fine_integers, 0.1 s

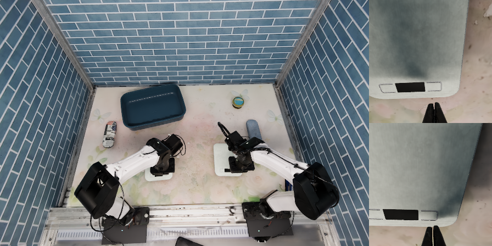R 176 -207 46, -3 -1 -100, -1 -100 1, 0. L 180 137 60, 0 1 -100, 0 -100 -1, 0. Camera -112 43 980, 51 -1 -86, -4 -100 -1
17628,-20749,4561,31286,-83,-396,0,18014,13692,6020,-31338,-39,56,0

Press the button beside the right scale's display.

18186,-20488,3404,31437,31,-28,0,18017,13693,6021,-31333,-32,56,0
